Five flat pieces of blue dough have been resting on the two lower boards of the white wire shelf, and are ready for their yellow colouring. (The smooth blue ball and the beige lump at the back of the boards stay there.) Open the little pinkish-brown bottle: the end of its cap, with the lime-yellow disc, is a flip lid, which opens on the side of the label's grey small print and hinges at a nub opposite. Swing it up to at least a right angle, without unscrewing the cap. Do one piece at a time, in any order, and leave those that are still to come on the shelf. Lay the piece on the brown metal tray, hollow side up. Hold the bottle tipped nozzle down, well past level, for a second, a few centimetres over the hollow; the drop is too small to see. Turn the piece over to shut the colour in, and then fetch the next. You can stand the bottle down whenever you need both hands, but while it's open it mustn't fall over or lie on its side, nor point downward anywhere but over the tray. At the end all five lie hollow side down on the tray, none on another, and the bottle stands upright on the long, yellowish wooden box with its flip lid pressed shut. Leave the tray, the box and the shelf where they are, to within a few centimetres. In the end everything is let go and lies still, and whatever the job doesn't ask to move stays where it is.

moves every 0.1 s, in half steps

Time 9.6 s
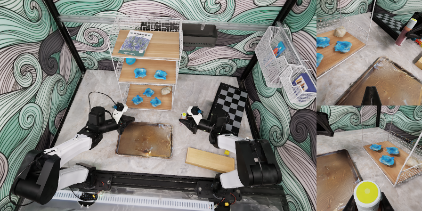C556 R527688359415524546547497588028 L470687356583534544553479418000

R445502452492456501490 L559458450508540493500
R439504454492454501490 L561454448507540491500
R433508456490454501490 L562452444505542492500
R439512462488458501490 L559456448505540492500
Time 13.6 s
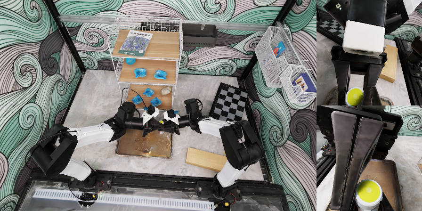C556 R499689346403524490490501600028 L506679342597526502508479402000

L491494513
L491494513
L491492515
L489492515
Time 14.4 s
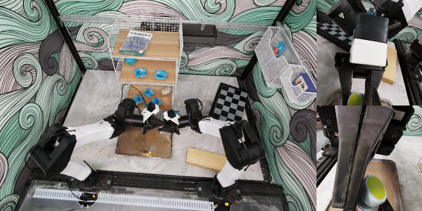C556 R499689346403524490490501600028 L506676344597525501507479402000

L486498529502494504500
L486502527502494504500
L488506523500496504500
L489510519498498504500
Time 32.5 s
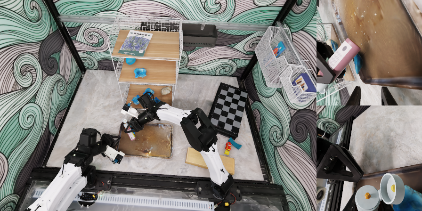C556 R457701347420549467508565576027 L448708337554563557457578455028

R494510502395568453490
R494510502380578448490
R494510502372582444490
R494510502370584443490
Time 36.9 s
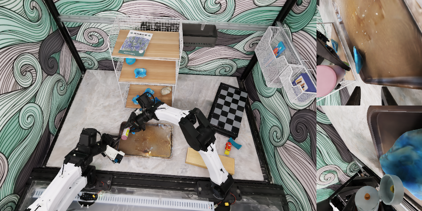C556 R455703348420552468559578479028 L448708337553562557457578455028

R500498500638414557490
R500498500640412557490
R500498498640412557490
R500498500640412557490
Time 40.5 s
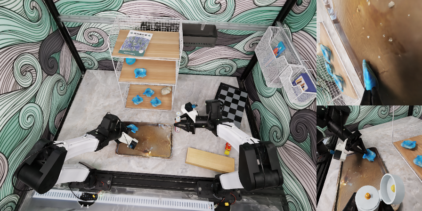C556 R520683350407532516523519595027 L461714354548571552451570448002

L506488498504500494498
L510472503513502485498
L510474503513502485498
L517462509519502481498
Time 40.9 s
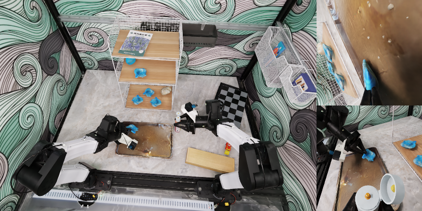C556 R520683350407532516523520595027 L461714353549569553453573449002

L521452517522502476499
L521446521526502474499
L521448521525504478499
L519448521523504478499
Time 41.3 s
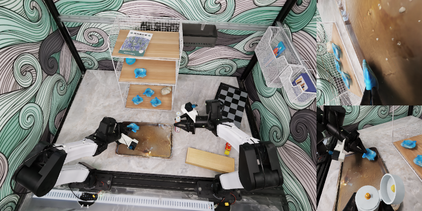C556 R520683350407532516523520595027 L462711354554562558459579454002

L519448521523504480499
L517450519521502481499
L517452517521502481499
L517452517521502481499
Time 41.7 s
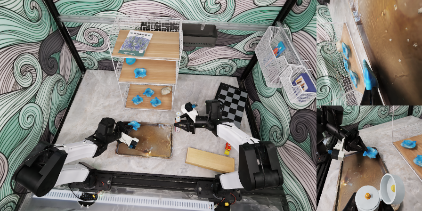C556 R520683350407532516523520595027 L464708356557554561464584460002

L515456515519504483499
L513462513515504487499
L511470511511504489499
L507476508509502491499
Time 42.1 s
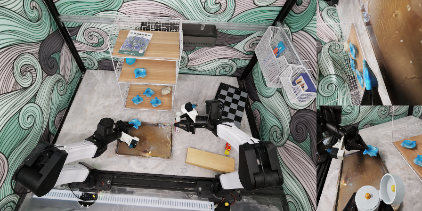C556 R520683350407532516523520595027 L465705356560549563467587464002

L504480506508502493499
L504482506506502494499
L505482508506502496499
L502486506
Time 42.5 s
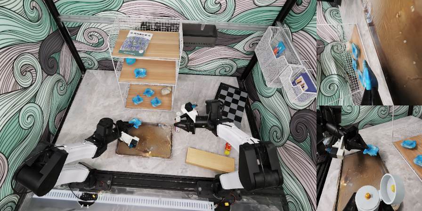C556 R520683350407532516523520595027 L465704357561547564468588465002

L502488506
L502490504
L502492504
L500494504
L500494504
L500494504
L502494504
L502494504
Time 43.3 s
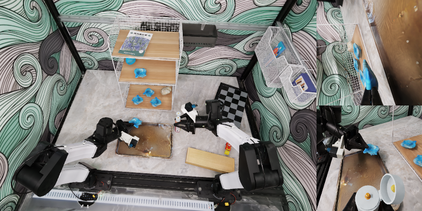C556 R520683350407532516523520595027 L466703357562546564469589466002

L500496502
hold
hold
hold
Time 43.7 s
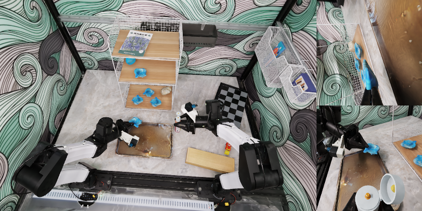C556 R520683350407532516523520595027 L466703357562545564469589467002

hold
L500502500470478470499
L500502500440458438499
L500502500416440411499
L500502500403430398499
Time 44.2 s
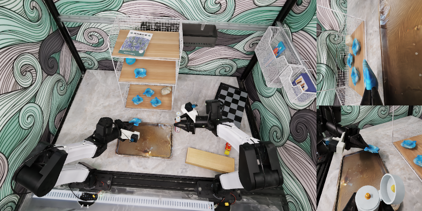C556 R520683350407532516523520595027 L466703357562545564500582442002

L500502498397426393499
L498502500392424389499
L498502500390422387499
L498504500390422387499
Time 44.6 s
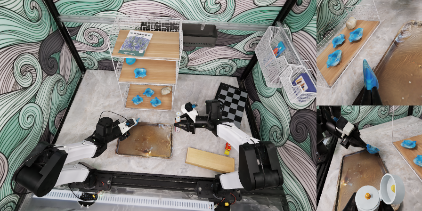C556 R520683350407532516523520595027 L465703358562545564557531424002

L500504498390422387499
L498504500390422387499
L498504500390422387499
L498504500390422387499
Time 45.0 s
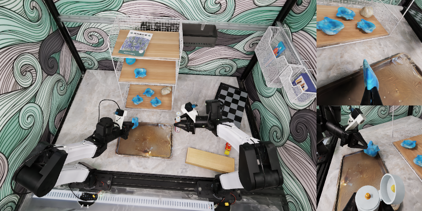C556 R520683350407532516523520595027 L465703358562545564579467448002

L498504500390422387499
L498504500390422387499
L528504494420438411499
L557506488450456435499
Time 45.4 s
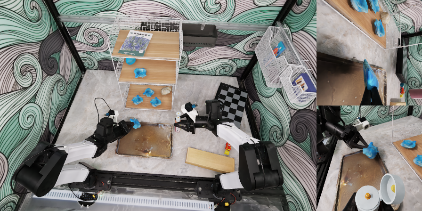C556 R520683350407532516523520595027 L468703357562545564553416507001

L579508485475466456499
L576508493488466467499
L568498503496462470499
L539488517503466478499
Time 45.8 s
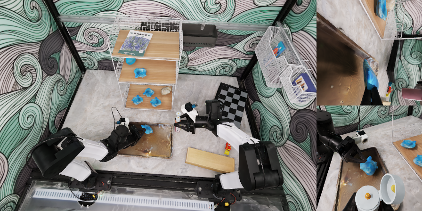C556 R520683350407532516523520595027 L483707351564543564541411520001

L542480521506464476499
L549484515507466478499
L568496503505466478499
L546496503503472482499
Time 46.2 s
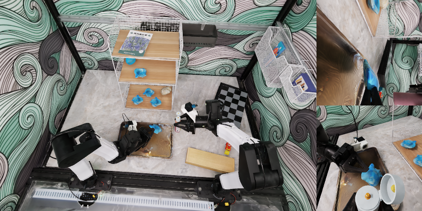C556 R520683350407532516523520595027 L495705350562536570530407521001

L541500507503470482499
L543508507503468482499
L544518505501470486499
L526532498501478490499
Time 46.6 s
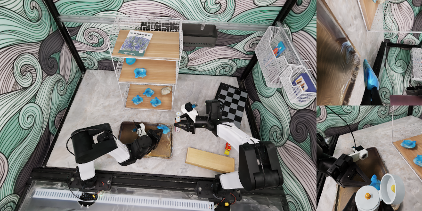C556 R520683350407532516523520595027 L506706349559530575519404522001

L496540506502480494499
L483538509502484498525
L484526507502488500525
L486508505502490500517
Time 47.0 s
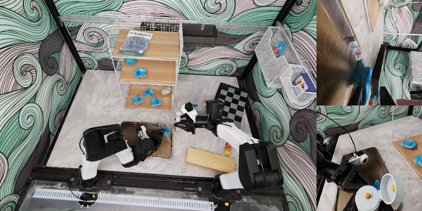C556 R520683350407532516523520595027 L506709350556527578515404523025

L486510503500492502500
L486516501498492504500
L486518501498492506500
L484522495491494511500
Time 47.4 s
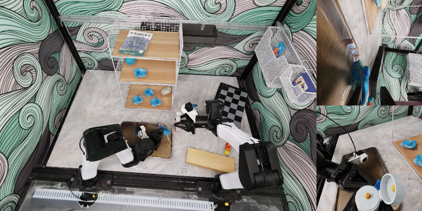C556 R520683350407532516523520595027 L505709351554526580514404523025

L483526487483496517500
L478526473475498522500
L473516462471500522500
L467500452482504529500
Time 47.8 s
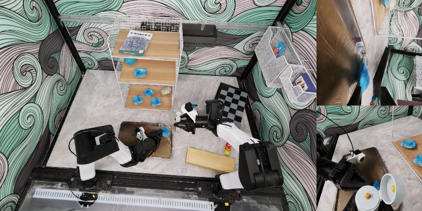C556 R520683350407532516523520595027 L504709348552536577519407531025

L456498445491510539500
L451512485495508550500
L450528531498504558500
L454538567498502562500
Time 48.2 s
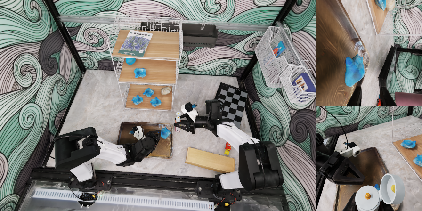C556 R520683350407532516523520595027 L500706348547544576533411531025

L463532581498504562500
L474530562498508554500
L476538556496512556500
L472540558494512559500
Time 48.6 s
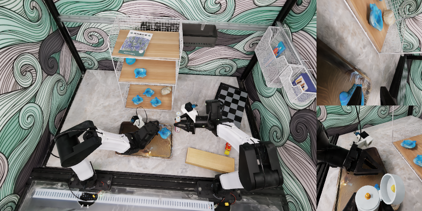C556 R520683350407532516523520595027 L497706361536551578550419530025

L474536556494510553500
L476532562495508550506
L478534562493510551506
L478534564493508551500
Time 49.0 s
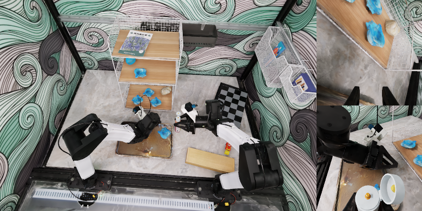C556 R520683350407532516523520595027 L495707374525556579565430529031

L482534555493508545500
L487534541492508537500
L488538529492508531500
L488534523492506527500
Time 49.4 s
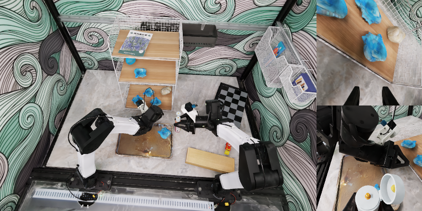C556 R520683350407532516523520595027 L495709382519559578574439528031

L489530519493506522500
L491524517493504518500
L489524515493504517500
L489522515493502517500
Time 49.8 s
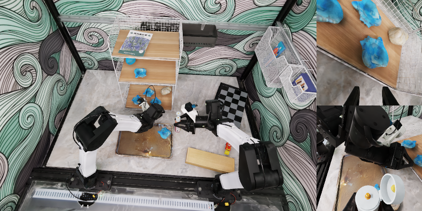C556 R520683350407532516523520595027 L495711385517560578576442528031

L489524513493502515500
L489524513493502515500
L488522507495502514500
L486520503493502513500
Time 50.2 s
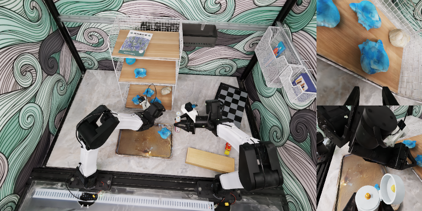C556 R520683350407532516523520595027 L495712388516560578578444528031

L488518499495502510500
L488516499495502510500
L488516499495502510500
L488516499495502510500
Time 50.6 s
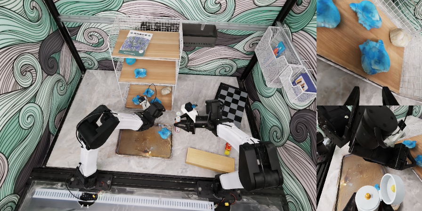C556 R520683350407532516523520595027 L495712388515561578579445527031

L490514499495502508500
L492510497496502506500
L498506496
hold
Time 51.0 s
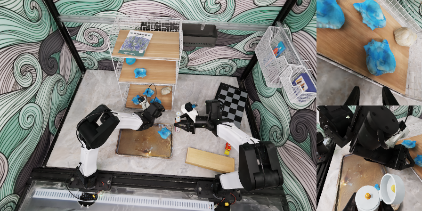C556 R520683350407532516523520595027 L493713388513563577581448528031

hold
hold
hold
L502502498491470462500
L502502500485442425500
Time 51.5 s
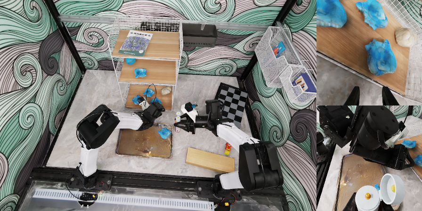C556 R520683350407532516523520595027 L493714387513563577576444533031

L502500500479416393500
L502500500478404377500
L499498514484426407500
L498498528490452441500
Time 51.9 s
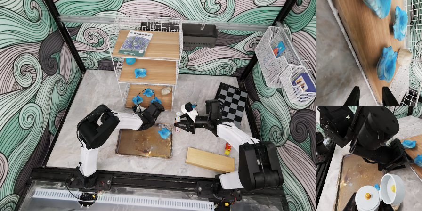C556 R520683350407532516523520595027 L494714388513563576526424559031

L498498536494474466500
L499498538497486482500
L502498530497494490500
L506500526498496494500
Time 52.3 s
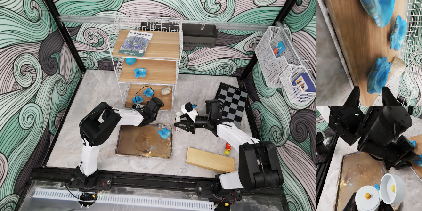C556 R520683350407532516523520595027 L493714394513563577514422561031

L505502522
L504502524
L502504524
L502502524
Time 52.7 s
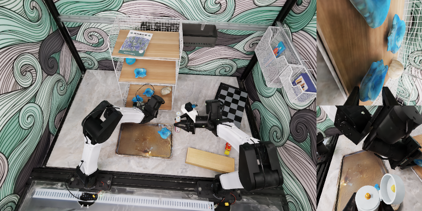C556 R520683350407532516523520595027 L494714398513563577513422562031

L501508510498500498483
L500512498500500498483
L500512494500500498490
L500514494
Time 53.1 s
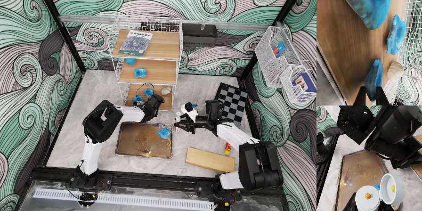C556 R520683350407532516523520595027 L494714399513563576512422562014

L500512494500500498485
L498514494500500500486
L498512494500500500495
L498512494498500500495
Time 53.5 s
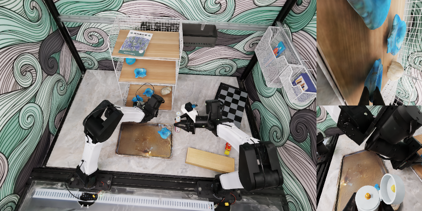C556 R520683350407532516523520595027 L495714399514562577512422561005

L498512494498500500495
L498506494
L498502494
L495482490512500499495
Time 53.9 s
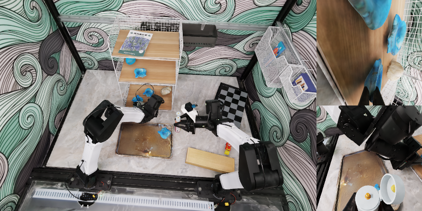C556 R520683350407532516523520595027 L495714399514562577512422561005

L493462486528500496495
L491462489526500496495
L495462492518498501495
L500462500512498499495
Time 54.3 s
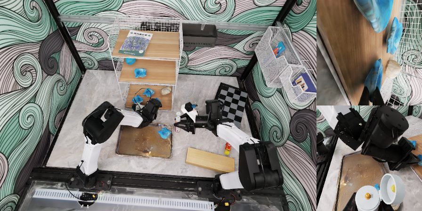C556 R520683350407532516523520595027 L493715397515555582510417554005

L500462502510498499495
L502462504508498499495
L502462504508498499495
L502464504508498499495
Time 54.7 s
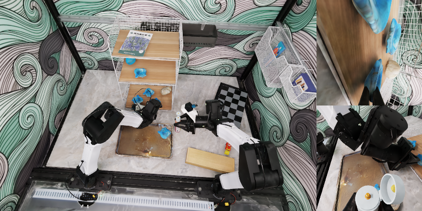C556 R520683350407532516523520595027 L493714397514554583511416553005

L504466504508500497496
L502474504506500498496
L502486504
L502496502
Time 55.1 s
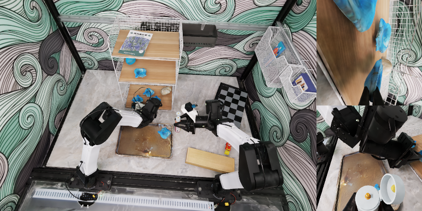C556 R520683350407532516523520595027 L493710397514552584511415551005

hold
hold
L498498472500510498496
L492494442502520496496
L494494442502522496496
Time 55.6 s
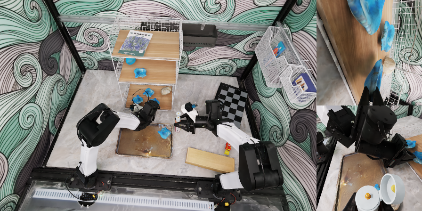C556 R520683350407532516523520595027 L491711394516553583513415551005

L500484440504530494496
L504480438505536490496
L499484426503538492496
L491484426505546490496
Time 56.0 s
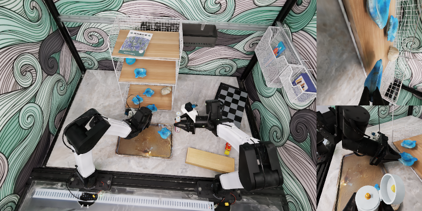C556 R520683350407532516523520595027 L487710382527553581519415549005

L485482431507552489496
L491486451505542490496
L481484459505544490496
L477482457507552489496
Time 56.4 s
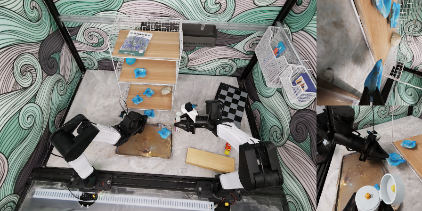C556 R520683350407532516523520595027 L482709372545551573527414544004

L458488447507560489496
L454488441507564489496
L462486438507570489496
L466486434507574489496
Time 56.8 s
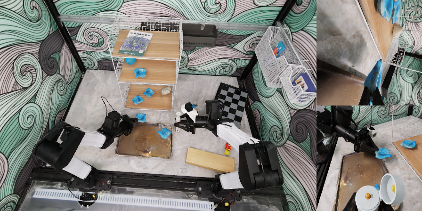C556 R520683350407532516523520595027 L469708366561548562533413535004

L465490428507578489496
L464500416503580492496
L464518408499578490496
L466528406497578490496
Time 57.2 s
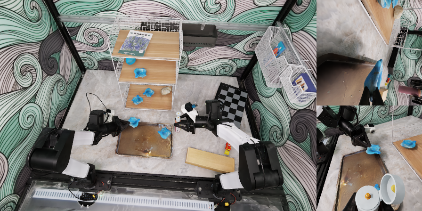C556 R520683350407532516523520595027 L458708360576547544541412522004

R472506498498494498490 L487534429499560488496
R442512496496488494490 L506542443497544486496
R418518498495482492490 L517536453495530484496
R410518506495484490490 L516522467495520486497
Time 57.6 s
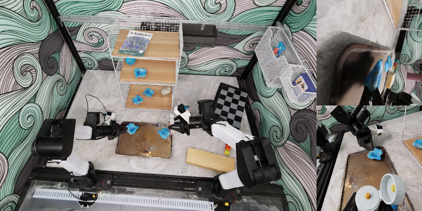C556 R511686347406535507516523596027 L456715355583547530544412515004

R413516514497486490490 L510510477497512486497
R441508516500492494490 L511504481497508486497
R439510516500492494490 L509506483495508486497
R433512513500490494490 L509508483495508488497
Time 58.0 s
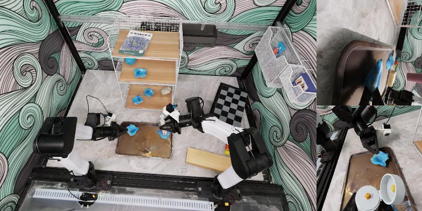C556 R502687347407538500510524596027 L456716354584546529544411513004

R412516510499486492490 L507510485495506488497
R432514507500490494490 L507506485495506488497
R434516508497492492490 L507506483493506488514
R430516509495490492490 L507508483491504489511
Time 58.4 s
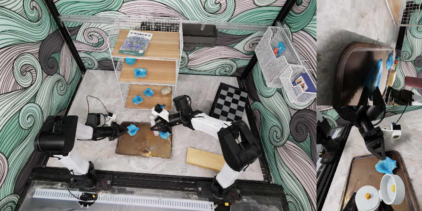C556 R489689347409541491502525597027 L457716354585545529543411511011

R412520508495486490490 L507508482491504491507
R434520500495488492490 L507508482491504491500
R438524500493490490490 L505506484488504495500
R434526500489490489490 L505506484488504501500
